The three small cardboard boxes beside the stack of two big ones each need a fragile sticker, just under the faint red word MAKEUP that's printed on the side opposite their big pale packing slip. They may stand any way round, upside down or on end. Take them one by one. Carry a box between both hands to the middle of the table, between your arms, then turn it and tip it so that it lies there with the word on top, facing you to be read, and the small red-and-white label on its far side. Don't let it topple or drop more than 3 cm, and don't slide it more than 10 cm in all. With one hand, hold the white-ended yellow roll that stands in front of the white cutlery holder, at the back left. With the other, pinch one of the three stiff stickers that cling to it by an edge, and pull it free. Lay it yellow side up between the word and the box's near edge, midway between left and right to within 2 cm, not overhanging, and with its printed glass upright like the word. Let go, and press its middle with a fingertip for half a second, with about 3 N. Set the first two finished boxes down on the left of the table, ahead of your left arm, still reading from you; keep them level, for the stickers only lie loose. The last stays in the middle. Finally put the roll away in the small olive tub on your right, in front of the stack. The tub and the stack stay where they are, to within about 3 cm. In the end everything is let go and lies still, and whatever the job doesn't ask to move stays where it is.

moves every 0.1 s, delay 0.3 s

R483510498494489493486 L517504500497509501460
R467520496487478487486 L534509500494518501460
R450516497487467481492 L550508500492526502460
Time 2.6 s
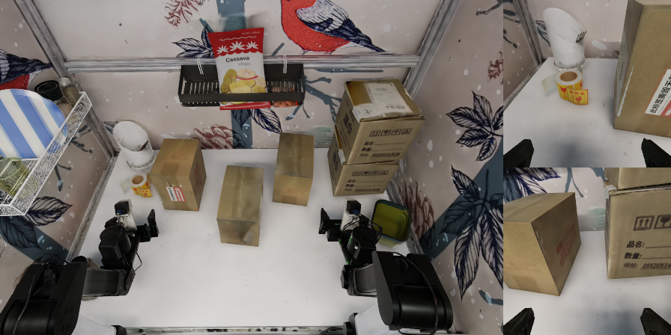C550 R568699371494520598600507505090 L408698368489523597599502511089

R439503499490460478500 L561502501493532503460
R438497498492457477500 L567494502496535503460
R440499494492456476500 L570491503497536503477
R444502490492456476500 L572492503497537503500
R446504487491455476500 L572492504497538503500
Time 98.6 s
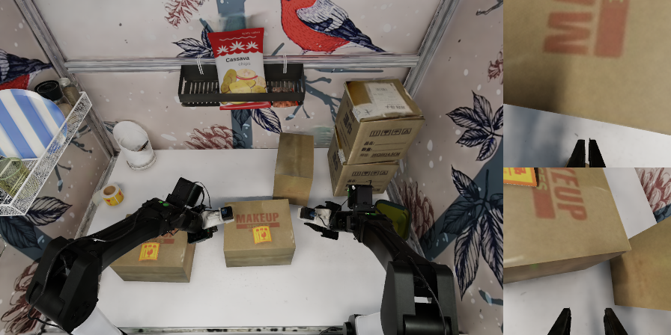C550 R541702362434563541510454588026 L471703356547585526519519404000

R489485503510492504500
R490484504507494504500
R491485503505495505500
R491486501504496505500
R492487502503497504500
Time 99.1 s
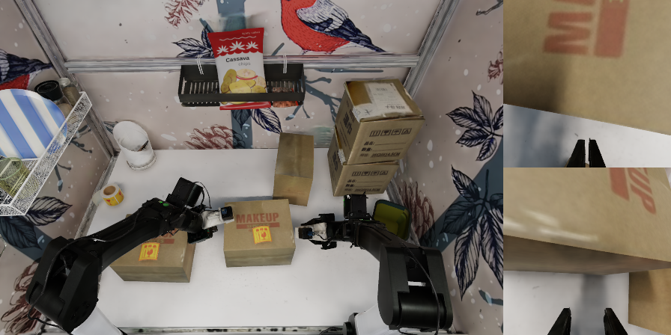C550 R540709359431563537497447585026 L471703356547585526519519404000

R494489503503498503500
R497491503
R500494503
R501496502
R501497501
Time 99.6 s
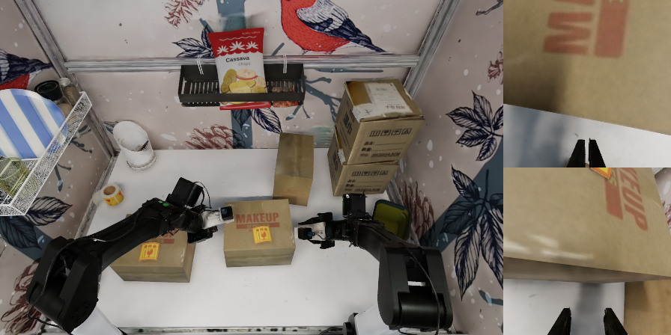C550 R538706359427559535496445583026 L471703356547585526519519404000

R501498501
hold
hold
hold
hold
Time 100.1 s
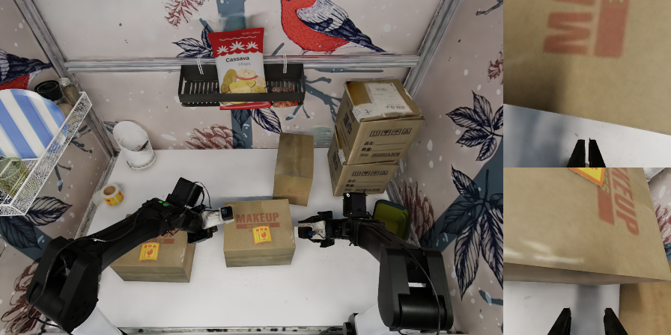C550 R537705359427558536496444582026 L471703356547585526519519404000

R493500502 L509499501500499499500
R484499503 L517498501500498498500
R475497498499498502500 L530494501502501495500
R471496494499496504500 L538492502502504493500
R475496491499495505500 L538489501503506491500
R474496486499492507500 L541485500503508488500
R473495483499490507500 L541484497504509487500
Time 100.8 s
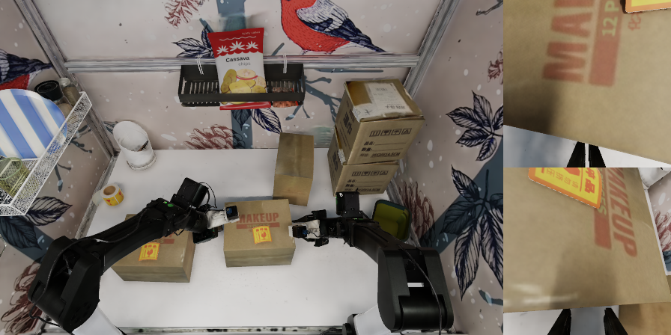C550 R531704360425557534495444583026 L476702356548583526519520404000

R474495482499489508500 L542483497504510486500
R474495482499489508500 L541483497504511486500
R474495482499489508500 L541483497504511486500
R474485482497490508500 L541473494503512486500
R475476481496491508500 L541464491502513486500
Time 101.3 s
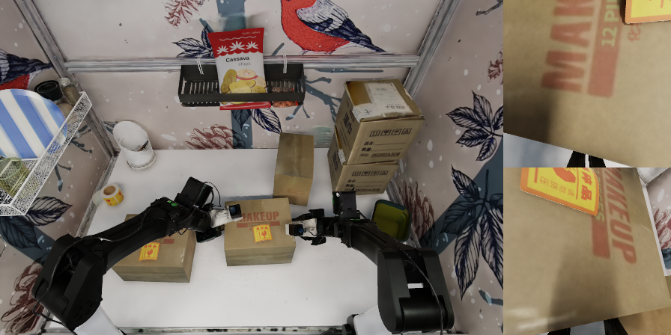C550 R531704360427558536496444583026 L477702357547584527521519404000

R464461484497490508500 L530449493505512483500
R452449488499489509500 L520438497508511480500
R440444493500485510500 L508432504511508477500
R435445496500483511500 L503426510514507474500
R440452506498482510500 L509427519516507472500
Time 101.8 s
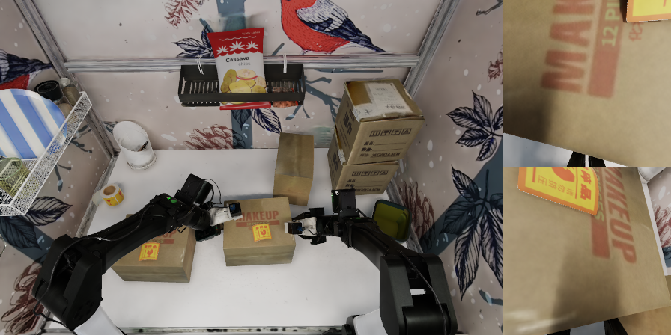C550 R529698360429560536496446584026 L474699356545586526522517404000

R445462514496482509500 L515431526517508473500
R452471523494483509500 L523437533517508474500
R456475525494484509500 L529439539519509474500
R459478526494484509500 L533444543520509475500
R460479526495483510500 L536450545519509475500
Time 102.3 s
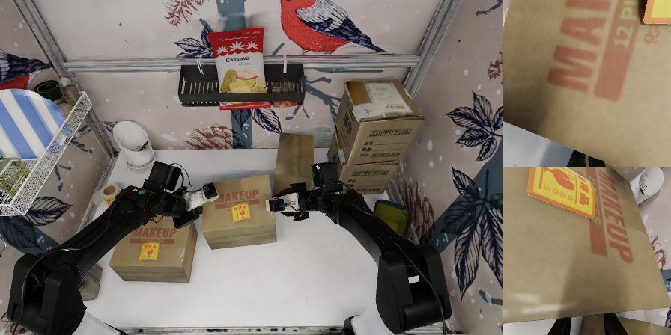C550 R514681372424557532490442581027 L460684366548578541537524410000

R459482527496484510500 L537453545520511475500
R457483528496485511500 L539453544522514475500
R448487527498487511500 L531457541524516475500
R439489527499488512500 L524462538525517476500
R427498513499488512500 L512472528524518478500
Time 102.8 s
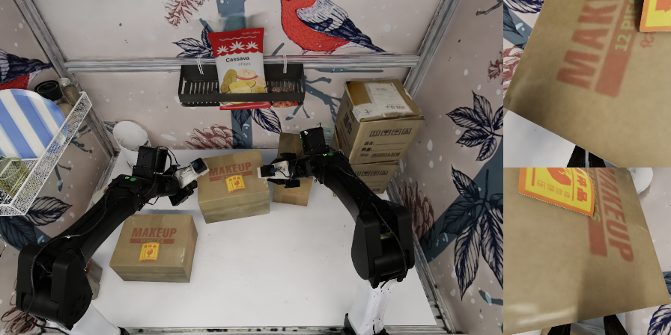C550 R510675394425558530489443581027 L456677385551565557549532419000

R417505502498489511500 L501483519522518481500
R411512488498490509500 L494495505519519483500
R409513484499491508500 L493502498517520486500
R411513481501492508500 L495504491516522487500
R413513482502493508500 L496504488516523489500
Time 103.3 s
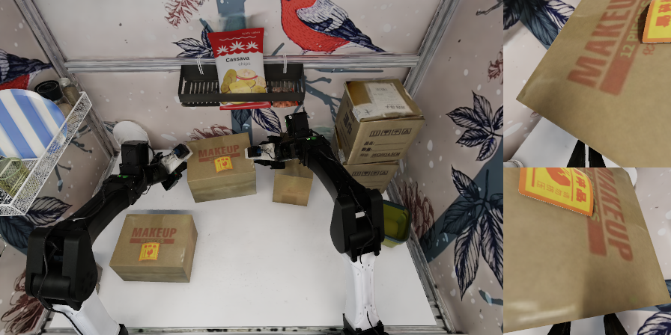C550 R496676407422555530491442581027 L442677400556545570558538428000

R414513481503493508500 L497505484516523490500
R414516479503493508500 L497507482515523491500
R414517478504493508500 L496508481515522491500
R414515478504493508500 L496508482515522491500
R414511478506492509500 L495513481513521492500
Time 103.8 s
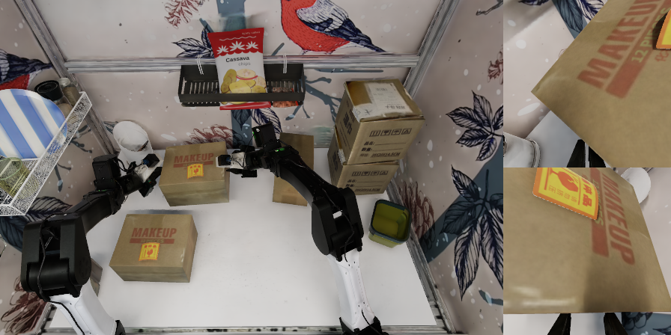C550 R474685404422555529492445583027 L420687401556535575563540434000

R414509478507492510500 L495518480512519493500
R424514478507491509500 L504524480508519493500
R434519477506491508500 L513528481505519493500
R450517481505492507500 L527523484504519494500
R461512484506493507500 L535516486504519495500
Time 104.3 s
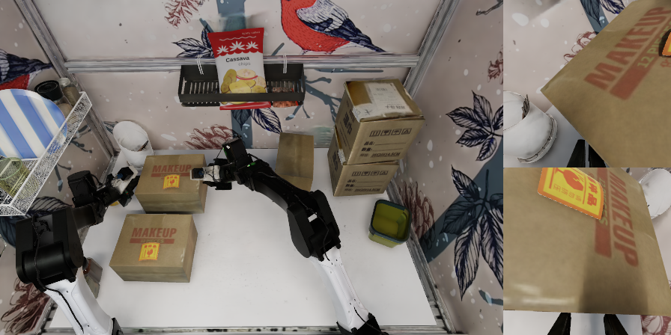C550 R454697400422556529492446584027 L400697400555527579567542439000

R473507491506495505500 L529511488503515497500
R482511495505497503500 L520515489500511498500
R491511501505499502500 L510513489499508498500
R500511508505501501500 L501511489498505498500
R508511507504500500500 L494511489498505498500
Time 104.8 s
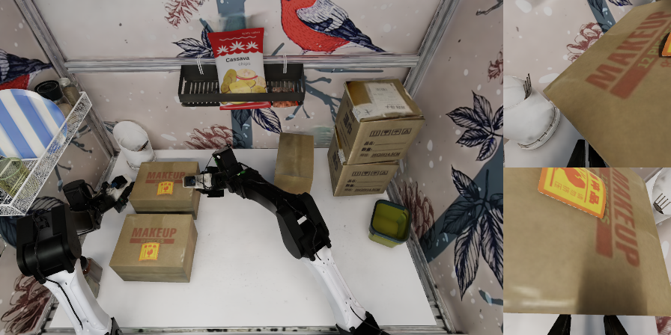C550 R451703400423557529493447585027 L396702400556524579566545440000

R515511506503500500500 L488511490498504497500
R524512505502500499500 L485509492498504498500
R529507503501501498500 L483506494499502499500
R522494506504501500500 L490505495
R512483508506500502500 L497506495499503499500
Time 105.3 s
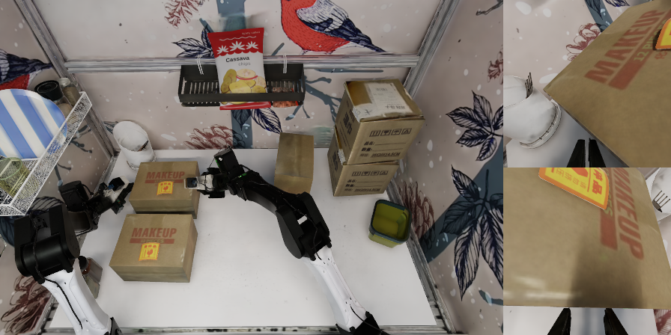C550 R453709400424557529493447585027 L393702398557524578565545439000

R503481506507499503500 L502508495498503498500
R501487503506499502500 L502508495498503498500
R501491502505499501500 L501509495498502498500
R501493501504499501500 L501508496498502499500
R501493502503499501500 L500507496
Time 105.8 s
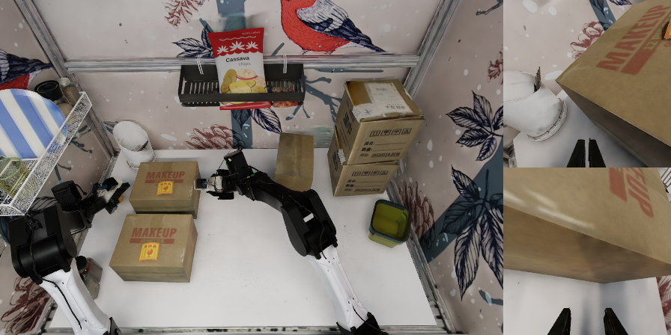C550 R459709402424558531494448585027 L390702398557523579565545439000

R500494502 L500505497
R500497501 L500502499
hold
hold
hold
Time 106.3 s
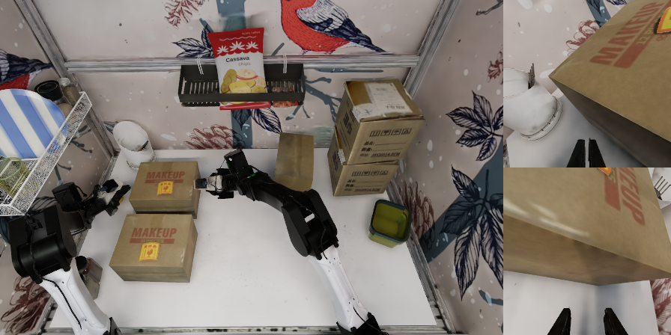C550 R459707402423556531494445583027 L390704397559524577564544437000

R509498496499502499473 L484490518507489504500
R518495493499503499473 L468479535513478508500
R530492487498505499490 L470463548518472506500
R538488488498507500500 L479447553522470502500
R546487486498509501500 L502433550522477492500
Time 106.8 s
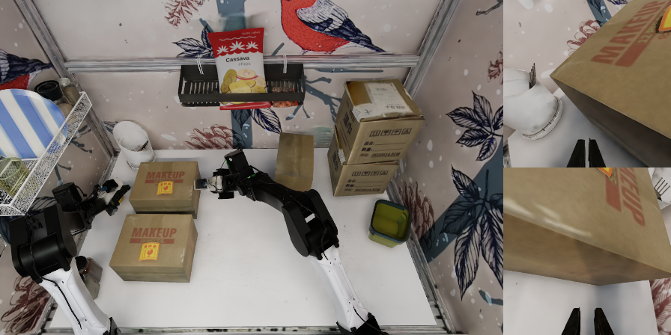C550 R460707400424557531493446584000 L387703400554523581567547442000

R550488485497510502500 L518427544521483485500
R552490483496511503500 L532428536516492477500
R552490484496512505500 L540432529511498473500
R552491484496512506500 L551440524505504470540
R552491484497512507500 L559445520500509468540
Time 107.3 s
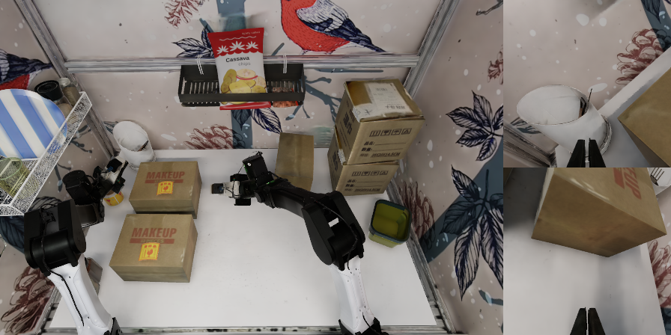C550 R479702391427558535500449586000 L391685417537503593579551467000

R552492485497513508500 L567453516495511467540
R552494486497513509500 L571458514491513467538
R553496490497514510500 L573468511486512467531
R554498492496514511500 L574473509483512467513
R555499494496514512500 L575483507480510467500
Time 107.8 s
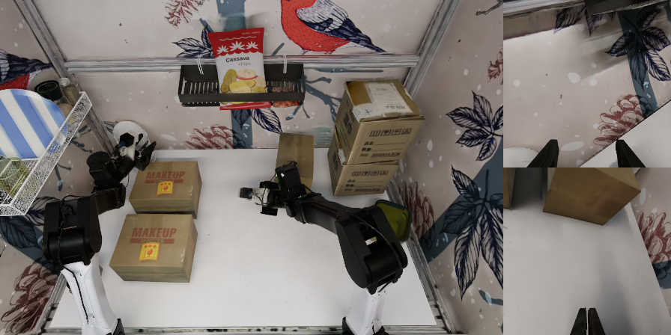C550 R502698382430555545518452586000 L417668425550489586586522453063

R555500495497514512500 L575490506478509468500
R555500499498515513500 L574500506474507468500
R555501501498516513500 L573509506471506468500
R556499507499518515500 L571519504468503468500
R557498511500519516500 L570523503467501468500
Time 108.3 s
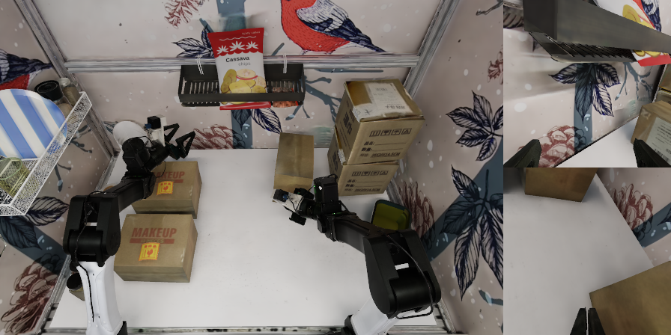C550 R527697379434547558541457581000 L450662427563488577574480436076

R557496518501520518500 L567527500466498468500
R556496524502521519500 L565527500465496468500
R548499532502520521500 L559529498465495468500
R541506538501519522500 L555531498465493468500
R525508546501516523500 L549535498464493468500
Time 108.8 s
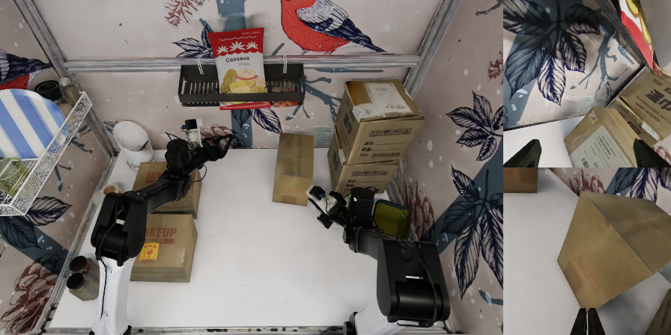C550 R552695383445534577568465564000 L483672425568497574553433448076

R516504555503514522500 L545538499464493468500
R507500561506512519500 L540542501466494470500
R499501560507510517500 L537545502467494471500
R493507551505507514500 L528541504473495476500
R492512544504505512500 L521536504479495481500
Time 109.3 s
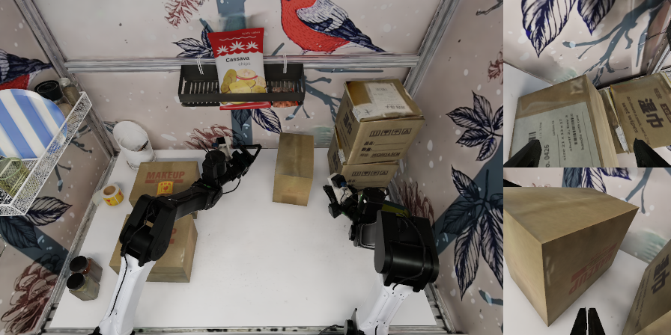C550 R562698399454521586585483550000 L506688421568507573525404487076

R498511529502505508500 L511519504487495487500
R502510517500504505500 L505503504494495491500
R503509509499504503500 L501491504499495494500
R503510507498504502500 L500486504501495495500
R503511507498504502500 L500489504502496497500
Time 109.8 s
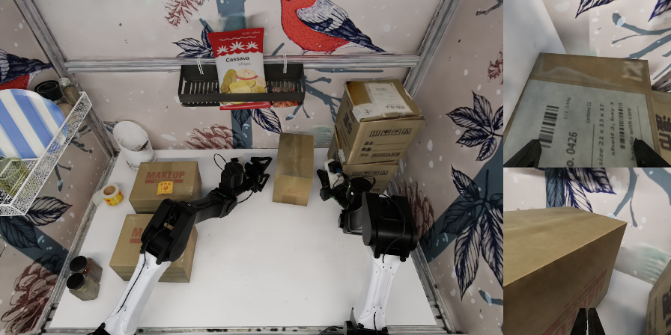C550 R559699412454510588588490547000 L514705421569515571507401515076

R503512507498503502500 L500489503502496497500
R502511506498503502500 L501489502503497498500
R501510503 L502491501503498498500
R500505501 L502491500503499498500
L501493501
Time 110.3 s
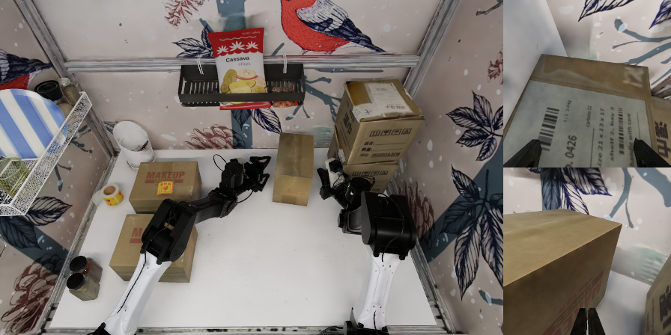C550 R559700414456509589589491545000 L514704422567515573504401516076

L500495501
L499497501
hold
hold
hold
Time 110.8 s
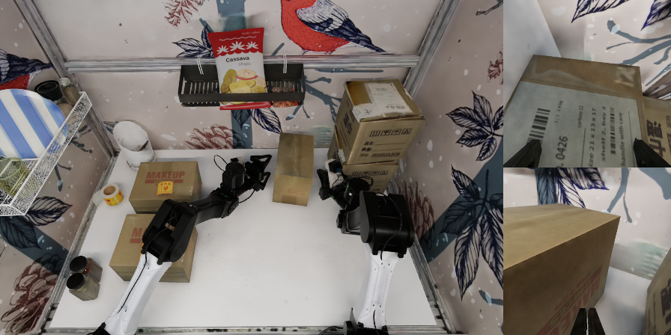C550 R560701414457510590590493544000 L515702422566511574502401513076

R494506500 L507506498
R488511501 L515512496499501501500
R475509499500495500500 L528511489499504500500
R465504497500492500500 L539513481498508501500
R462496495501489501500 L545514472497512501500
R459494492502486501500 L548513465497515501500
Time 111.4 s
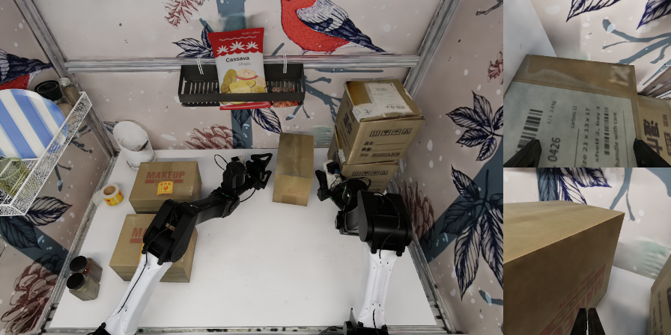C550 R556705414456511589589493545000 L518700422567509574501401511076

R458494491502485501500 L548513462497516501500
R458494490502484501500 L549513460497517501500
R459494490502484501500 L549512460497517501500
R459493490502484501500 L548512460497517501500
R458487489501483501500 L548500461498516500500
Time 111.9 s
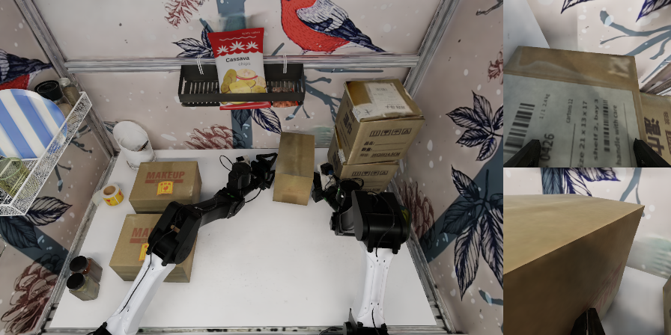C550 R554705415456511589589493545000 L520700422566508575500401511076

R457481488499482501500 L547488462499516500500
R454467481499479501500 L543470457501514498500
R451452473500476500500 L538452452503512496500
R448452461500471500500 L531450439503509496500
R447456451501467500500 L526451430504507495500
R447469442500463500500 L522461422504505495500
R449481435497461499500 L520472419503504495500
